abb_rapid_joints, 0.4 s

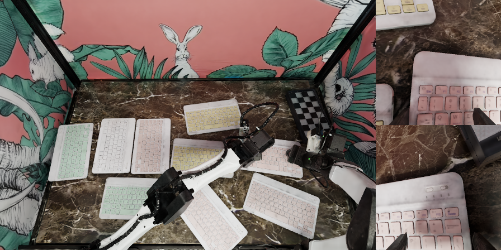R joints -17 95 45 -13 -14 5, 350 -372 34, 49 9 -87, -28 -93 -25, 66. L joints -54 151 132 -41 -15 -50, 381 -184 33, 48 -25 -84, -8 -97 24, 66. Camera 38 31 865, 48 2 -88, 0 -100 -2
T_ROB_R: MoveAbsJ [-16.8,94.6,44.7,-13.0,-14.1,5.3], vmax, fine, tool0;
T_ROB_R: g_MoveTo 66.2;
T_ROB_L: MoveAbsJ [-54.5,150.6,131.9,-41.2,-15.4,-49.9], vmax, fine, tool0;
T_ROB_L: g_MoveTo 65.8;

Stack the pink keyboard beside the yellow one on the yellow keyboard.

T_ROB_R: MoveAbsJ [-15.4,91.3,49.0,-20.8,-18.9,5.5], vmax, fine, tool0;
T_ROB_R: g_MoveTo 65.5;
T_ROB_L: MoveAbsJ [-55.8,149.6,137.8,-43.1,-13.2,-49.7], vmax, fine, tool0;
T_ROB_L: g_MoveTo 65.6;
